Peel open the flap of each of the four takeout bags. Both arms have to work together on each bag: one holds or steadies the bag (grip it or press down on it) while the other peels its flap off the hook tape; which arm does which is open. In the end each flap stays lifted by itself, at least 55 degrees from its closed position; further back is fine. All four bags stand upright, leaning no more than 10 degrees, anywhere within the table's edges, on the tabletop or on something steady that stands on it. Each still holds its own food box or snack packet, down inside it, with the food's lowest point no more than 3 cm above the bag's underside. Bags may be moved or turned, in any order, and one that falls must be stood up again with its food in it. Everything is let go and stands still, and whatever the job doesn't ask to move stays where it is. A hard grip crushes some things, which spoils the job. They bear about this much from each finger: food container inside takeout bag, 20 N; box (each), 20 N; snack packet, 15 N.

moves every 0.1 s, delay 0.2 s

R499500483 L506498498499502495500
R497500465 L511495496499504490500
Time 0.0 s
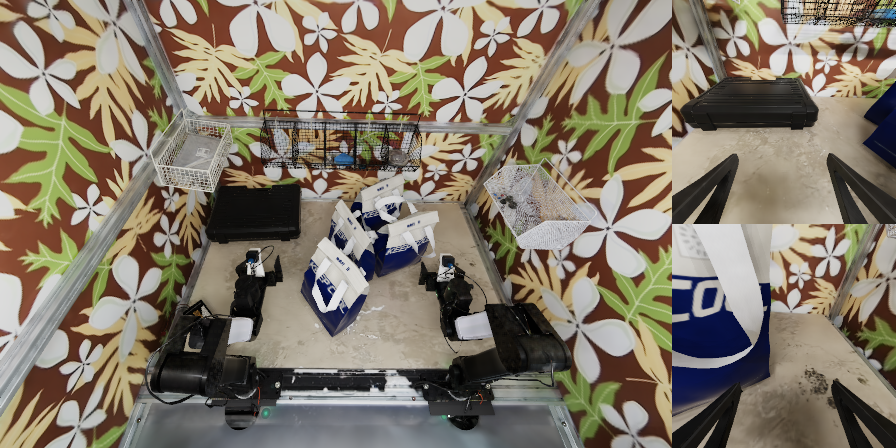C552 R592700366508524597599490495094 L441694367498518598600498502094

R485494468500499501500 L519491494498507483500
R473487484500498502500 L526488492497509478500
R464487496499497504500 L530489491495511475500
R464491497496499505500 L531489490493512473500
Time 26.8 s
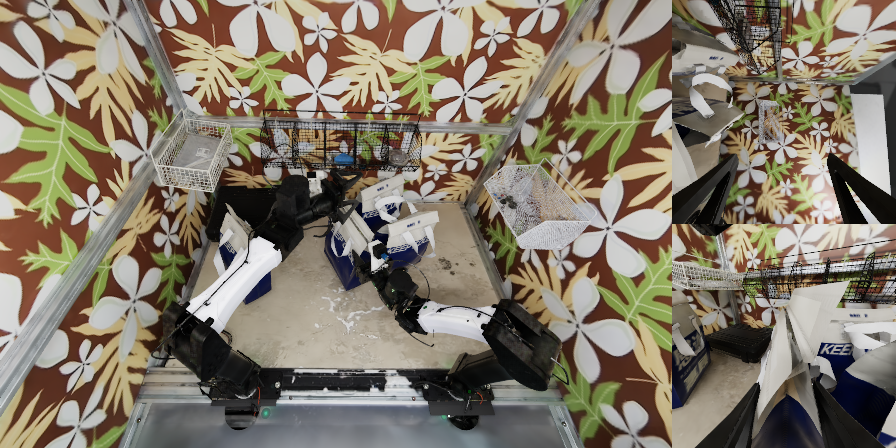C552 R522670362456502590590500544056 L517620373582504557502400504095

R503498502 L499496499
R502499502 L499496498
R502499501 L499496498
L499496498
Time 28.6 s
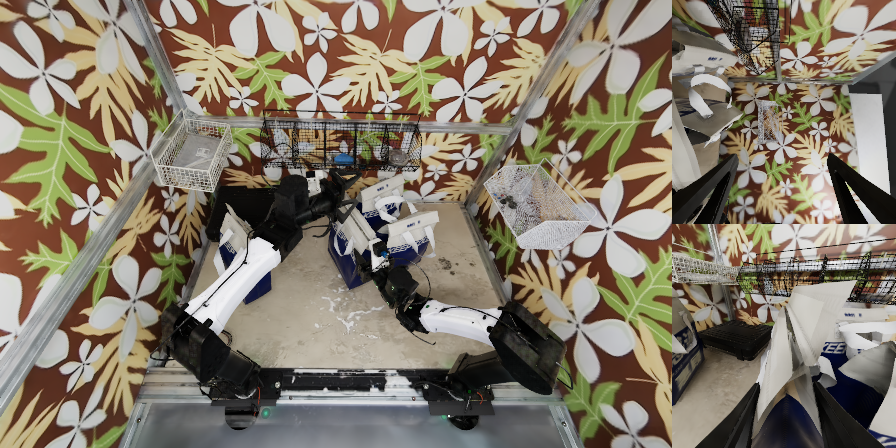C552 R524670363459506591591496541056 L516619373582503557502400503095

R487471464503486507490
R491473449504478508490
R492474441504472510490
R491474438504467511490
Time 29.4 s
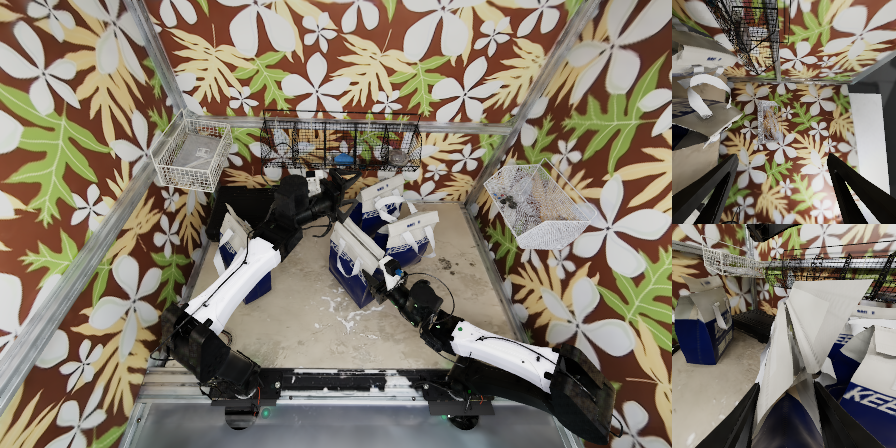C552 R529669342438512578577493563056 L516619373582503557502400503095

R496472442502464512490
R497472444502465512490
R498472445503465511490
R498472446503466511490
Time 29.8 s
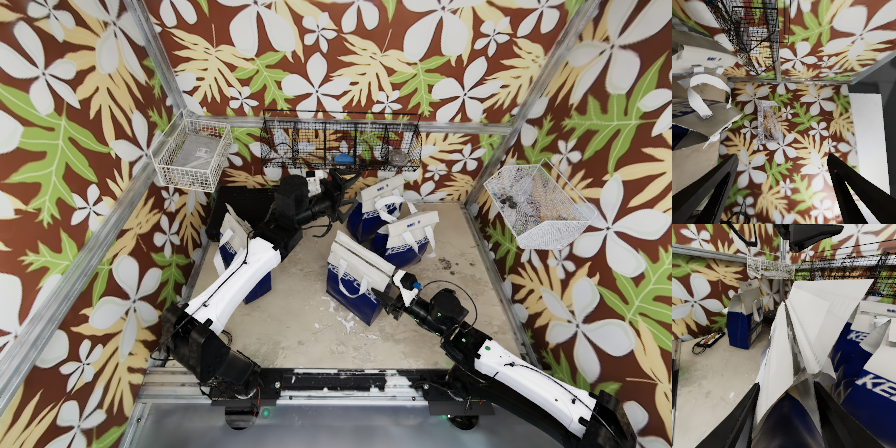C552 R533669330422512561561497579056 L516619373582503557502400503095

R499472447503466511490
R496481452503470510490
R495488458504473509490
R492493466504479508490
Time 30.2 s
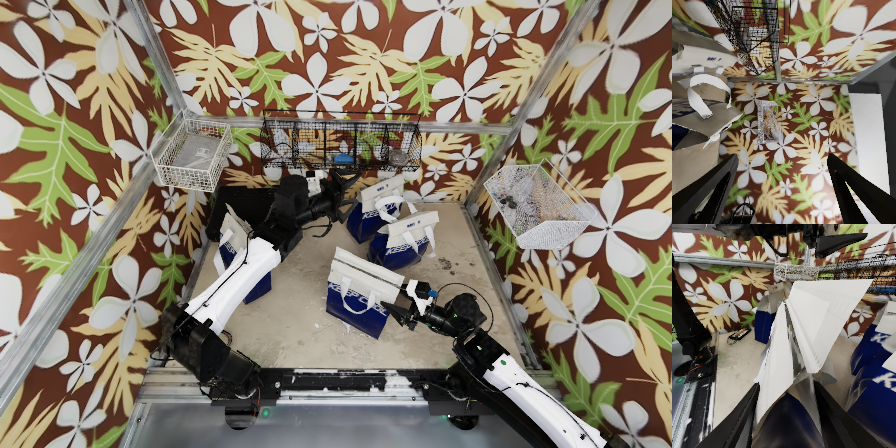C552 R536668323412510547547500588056 L516619373582503557502400503095

R492491473505483509490
R492490478505487508490
R493493481503488507490
R494496483501490506490
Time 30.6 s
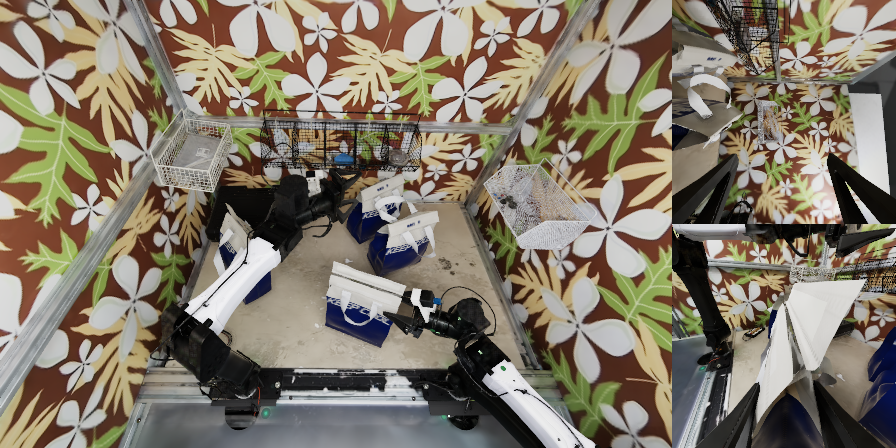C552 R536670317407506536536499593056 L516619373582503557502400503095

R494498484501490505490
R494498484500491505490
R494499484500491504490
R495499485499491503490
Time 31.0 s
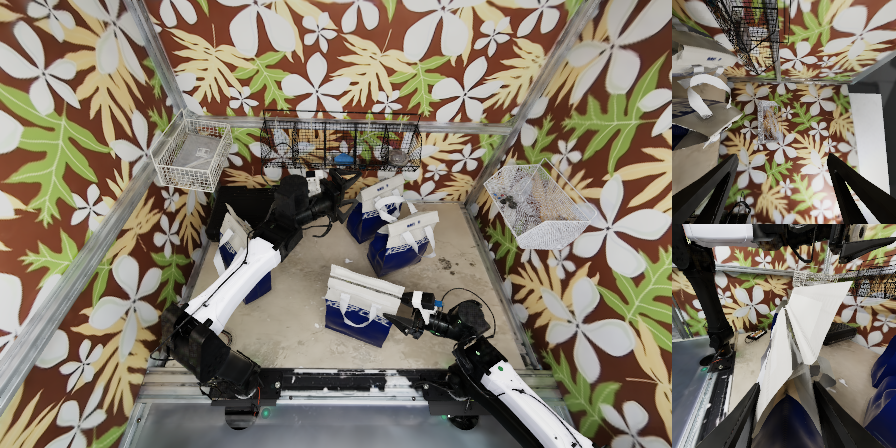C552 R536670317406503535535498594055 L516619373582503557502400503095

R495499486499491502490
R495499485499491502490
R494499485499491502490
R495499486499491502490
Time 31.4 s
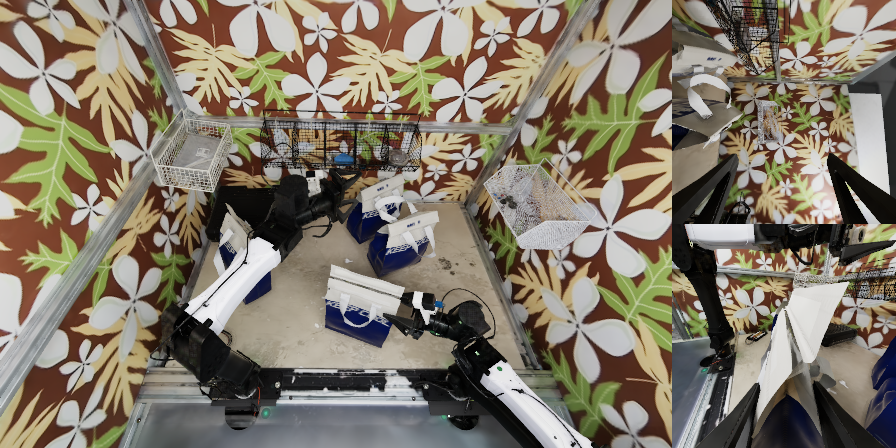C552 R536670317406502535535498594055 L516619373582503557502400503095

R496500488498493502490
R497500490498494501490
R497501493497496501490
R498501495496497500490
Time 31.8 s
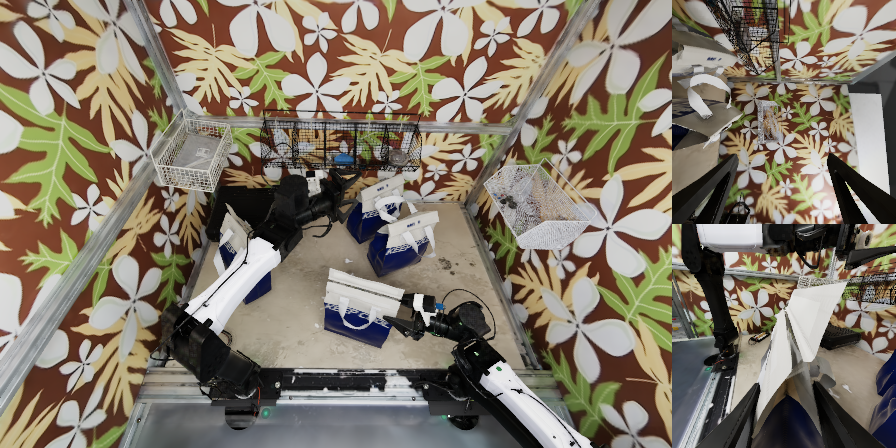C552 R536670315405500531531496595055 L516619373582503557502400503095

R499501497497498500490
R499501498
hold
hold
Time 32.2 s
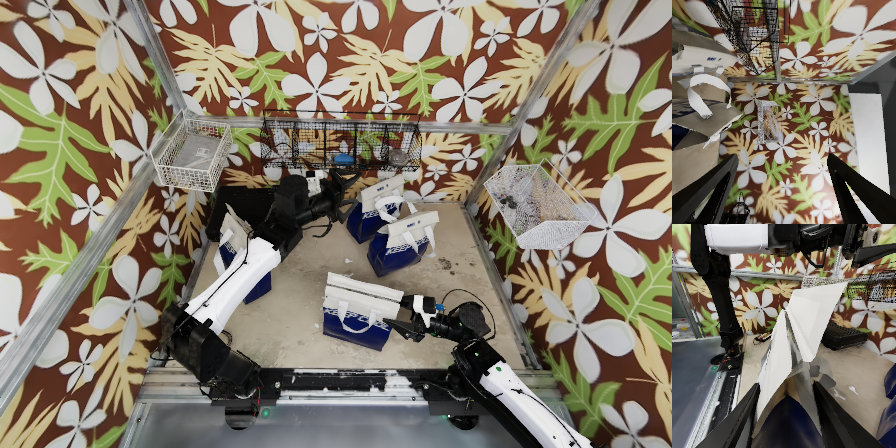C552 R535670313404500528528498596055 L516619373582503557502400503095

hold
R500498501
R500498501
R500499501
R501499502
R501499502
R501498502
R501499502500501500526
R501499502500501500526
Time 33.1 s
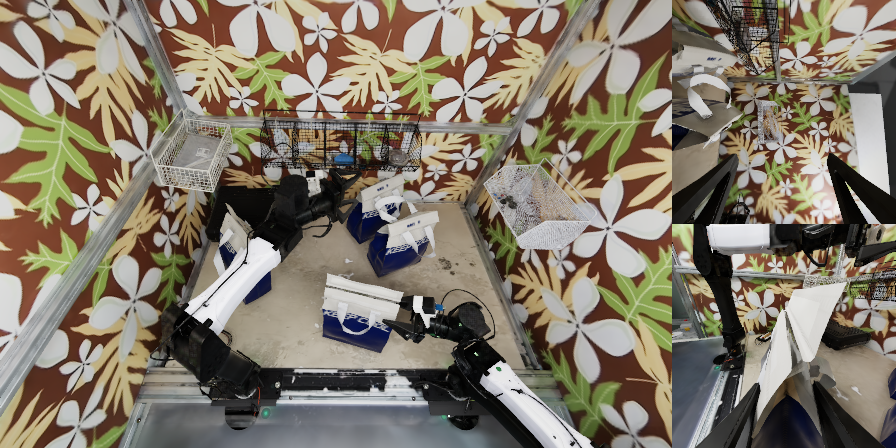C552 R535670313404500527527499596055 L516619373582503557502400503095

R501498502501501500517
R501490503506502502500
R501488503507502503500
R501488503507502503500
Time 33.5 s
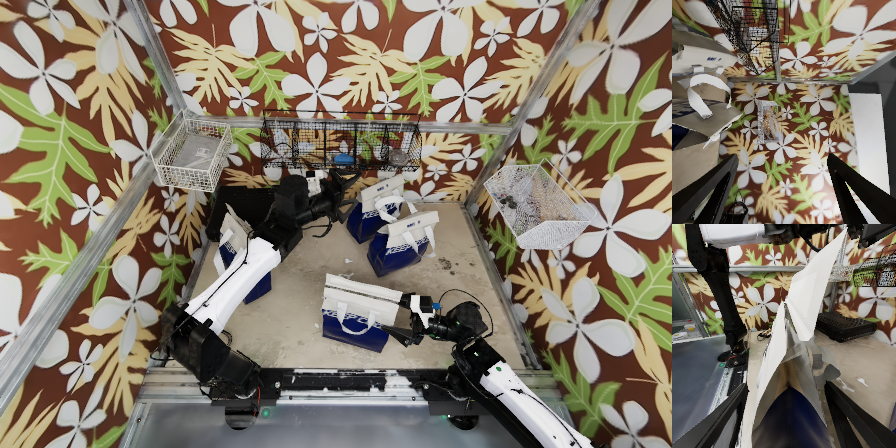C552 R535673313404504527527505596080 L516619373582503557502400503095

R505488501506502502500 L501503500503500502500
R510488499505501502500 L503506500505501503500
R514489497503501501500 L505510501510502506500
R515492496 L506512501513502507500
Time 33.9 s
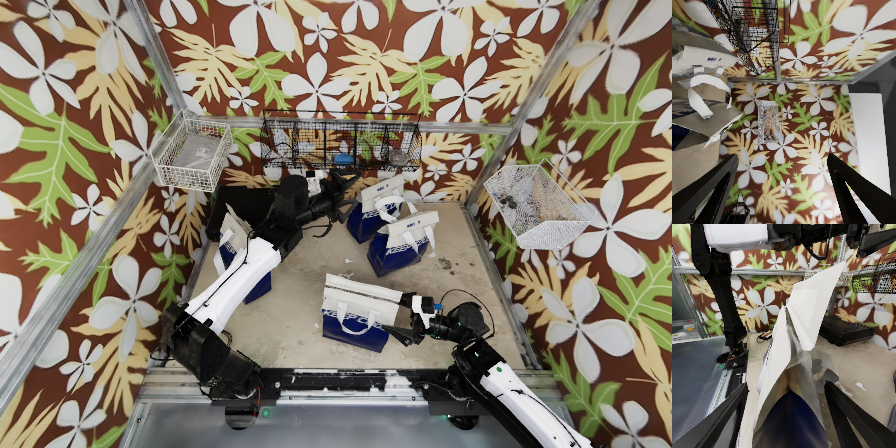C552 R535671313404501527527501596080 L516619373582503557503400502095

R515495492 L508514501516503509500
R515495490498497499500 L510515501518503509500
R516496489498496499500 L512515500519504510500
R516496488497495499500 L512515499519505510500
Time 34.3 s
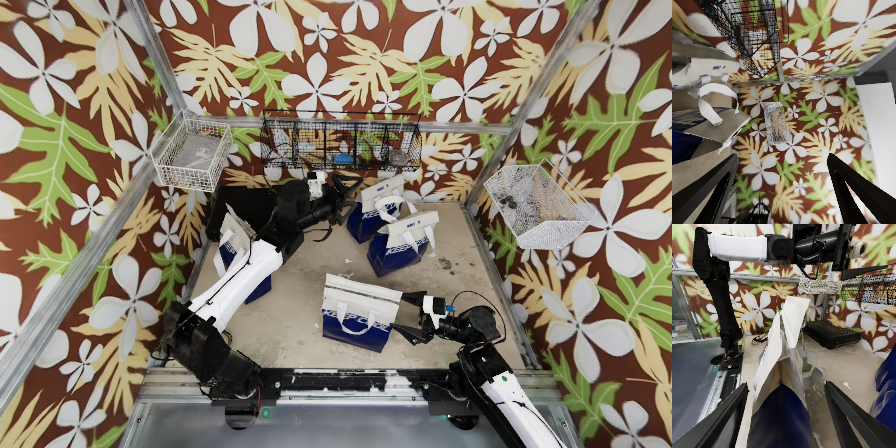C552 R541668313405499531531498595080 L517624374582503557510401492095

R517495489491498502500 L512514499519505510500
R516493490485501506500 L512514498519505509500
R515491494480504509500 L512515498519505509500
R513491501476506511500 L513516498520505509500
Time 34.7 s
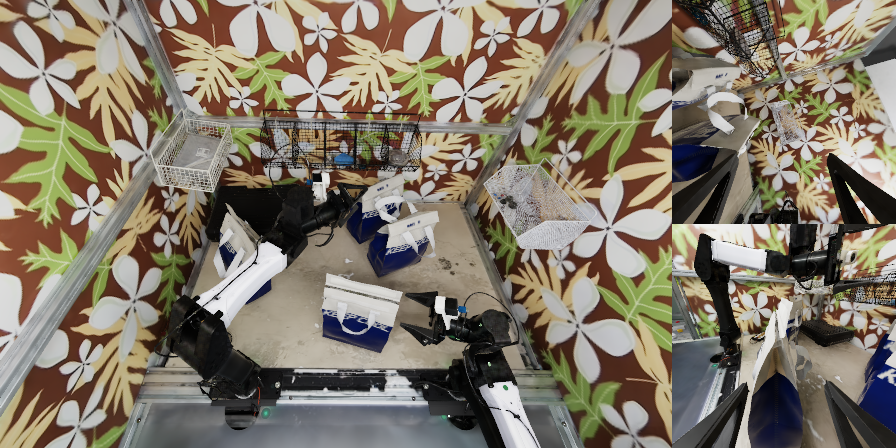C552 R547667312406499534534499594080 L519629374584503555519405476095

R513493509474507512506 L512515498520505509500
R512491514475508513506 L512515498520505509500
R512489519477510514505 L512515497520505509500
R512488524477511515500 L512515497520505509500
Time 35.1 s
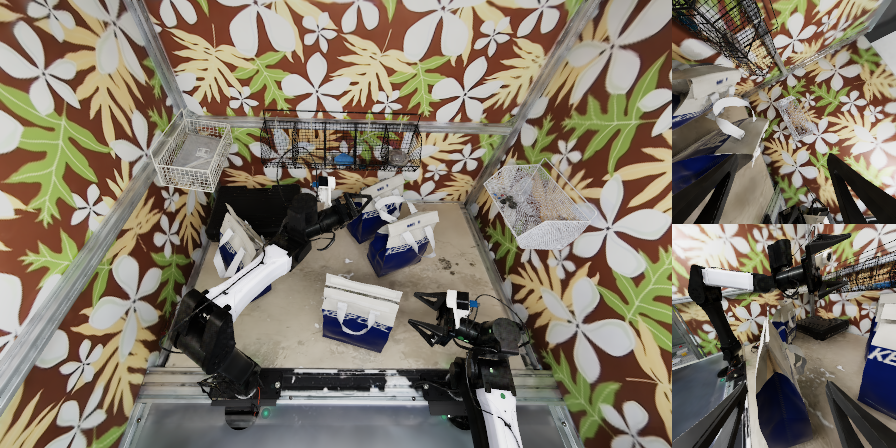C552 R552665314409497542540521589084 L522635374585502552527412460095

R513486530479513515500 L512516497520505510500
R515485533481515515500 L512517497520505510500
R515484535482515516500 L512517497520505509500
R515484535483516516500 L512518496519506509500
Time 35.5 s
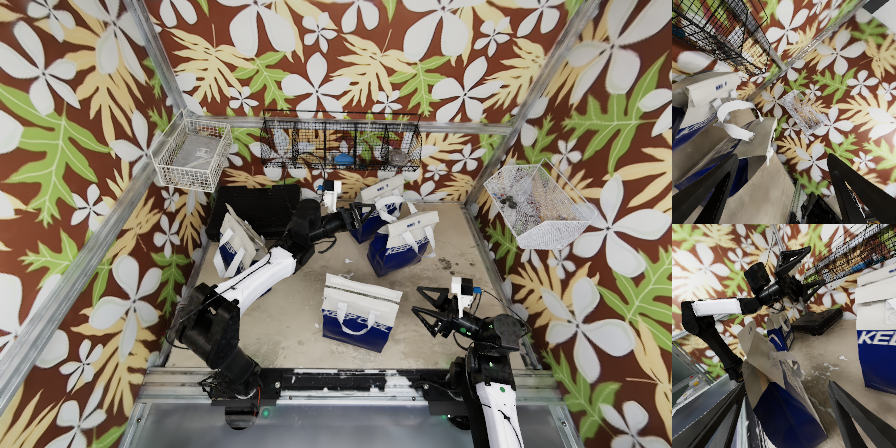C552 R555663320414497550543546578087 L524640374587502550533423445095

R515483536484516517505 L512519497519506509500
R515483536486515517505 L512518496519505509500
R515483536487515517500 L512518496520505509500
R515483536487515518500 L512519496520505509500
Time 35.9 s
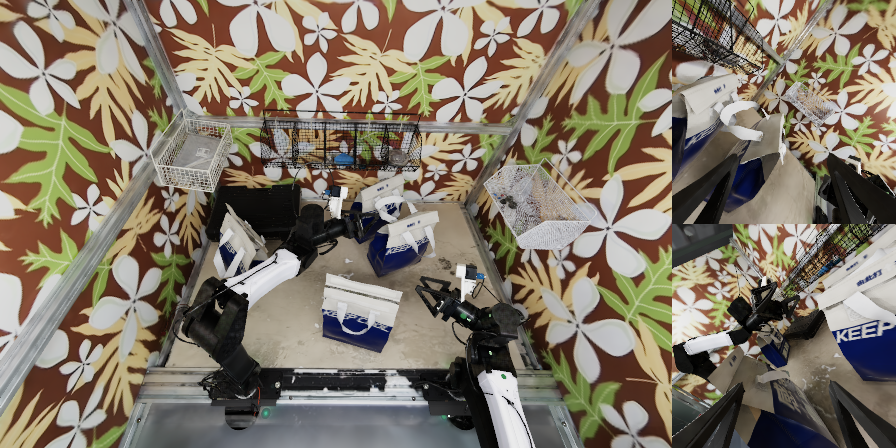C552 R559662330422496562544567559090 L527647374588502547538437432095

R515481535488515518500 L512520496520505509500
R515481535489516518500 L511520496519505509500
R516482535489516518500 L511520496519505509500
R516483535489516519500 L511520496519506509500
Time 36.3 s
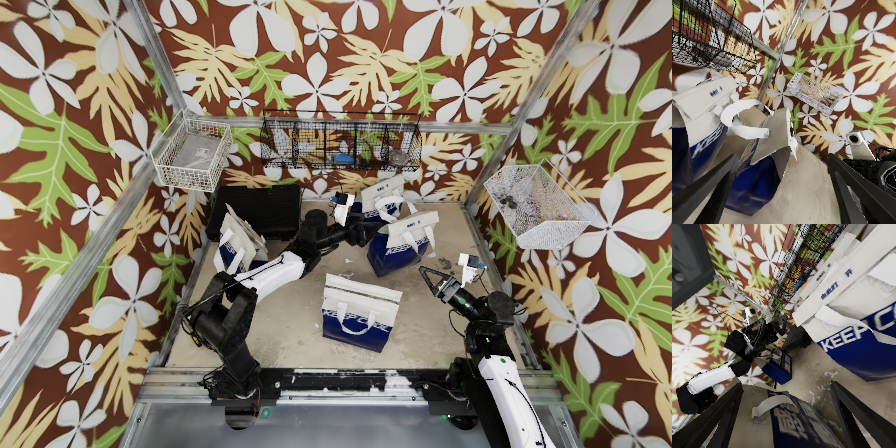C552 R563661342433496574536585538091 L530654374590503544541456420095

R517483535489516519500 L512521496520506509500
R517484535489515519500 L512522496519505509500
R517484535489515519500 L511521495519505508500
R516484535489515519500 L511520495518505508500
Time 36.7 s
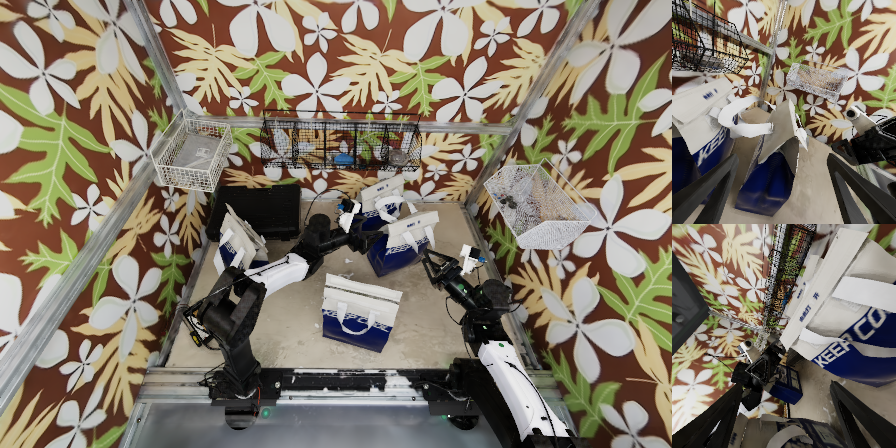C552 R566660350442498582526594521091 L532659374591503542541472413095

R514485531491514518500 L509517496516505507500
R513487528492513516500 L509515496514505506500
R511487521494510513500 L507512496511504504500
R509488518496508510500 L506511495509504504500
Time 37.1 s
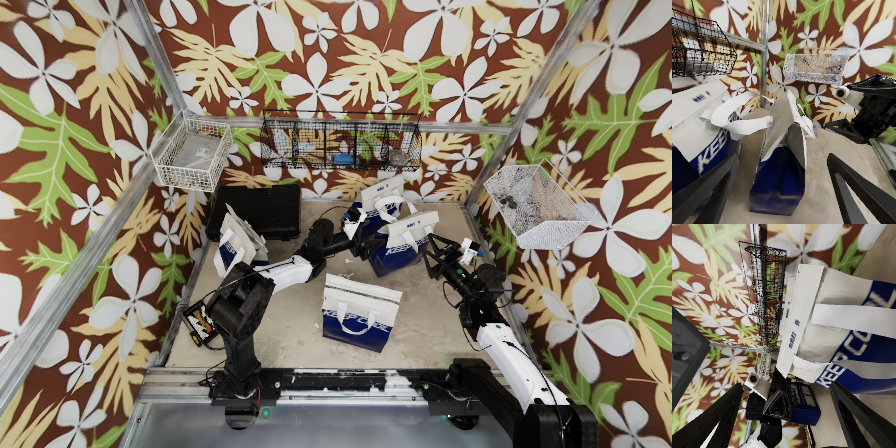C552 R570660361453502588511599503091 L534664374592504540540489409095

R506490511498505506500 L505509495505503502500
R503493507499504503500 L504506496503503502500
R501494504 L504506497
R501494503 L504506497
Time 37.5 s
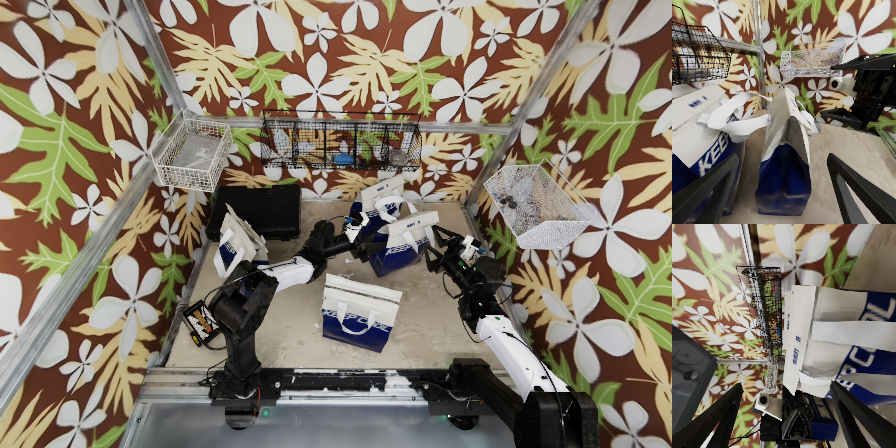C552 R572659365459503591502600498091 L535666373592504539539498408095

R501494503 L504506497
R501494502 L504506497
R500494502 L503505498
R500497501 L502502498
